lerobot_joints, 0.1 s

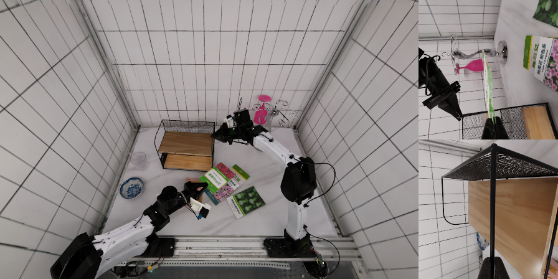R joints 26 116 105 -26 -38 56, 452 29 244, 29 82 -49, -2 -51 -86, 5. L joints -41 51 10 31 11 91, 215 70 178, 59 -79 -17, -12 12 -99, 1. Camera -124 47 889, 65 0 -76, 0 -100 0
{"right_j1.pos": 25.9, "right_j2.pos": 116.1, "right_j3.pos": 104.9, "right_j4.pos": -26.5, "right_j5.pos": -37.9, "right_j6.pos": 55.9, "right_grip.pos": 6, "left_j1.pos": -41.2, "left_j2.pos": 51.4, "left_j3.pos": 10.4, "left_j4.pos": 30.7, "left_j5.pos": 11.3, "left_j6.pos": 90.9, "left_grip.pos": 2}

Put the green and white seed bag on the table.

{"right_j1.pos": 25.9, "right_j2.pos": 116.1, "right_j3.pos": 104.9, "right_j4.pos": -26.5, "right_j5.pos": -37.9, "right_j6.pos": 55.9, "right_grip.pos": 0, "left_j1.pos": -44.4, "left_j2.pos": 73.5, "left_j3.pos": 9.2, "left_j4.pos": 56.0, "left_j5.pos": 19.8, "left_j6.pos": 93.0, "left_grip.pos": 0}
